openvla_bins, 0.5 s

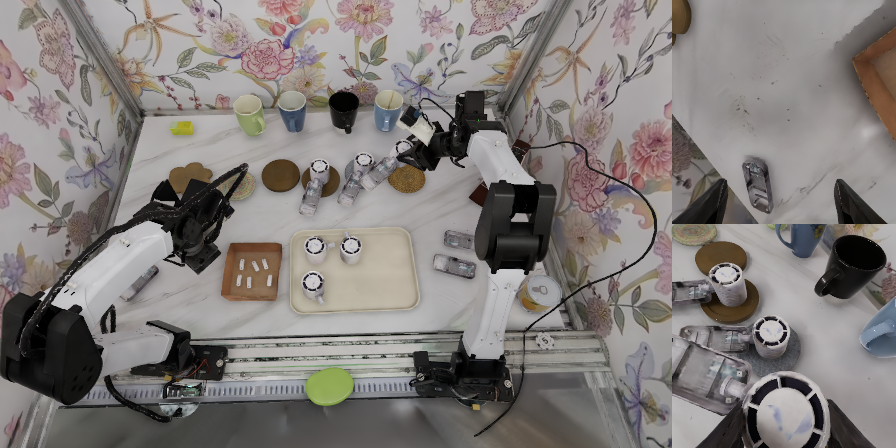R 175 -185 959, -66 -3 75, 45 -82 36, 53. L -328 55 870, -30 20 93, 71 70 8, 69. Camera 878, 0 -50 -87

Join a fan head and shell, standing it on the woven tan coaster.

143 128 167 116 140 115 31 80 140 124 117 150 96 187
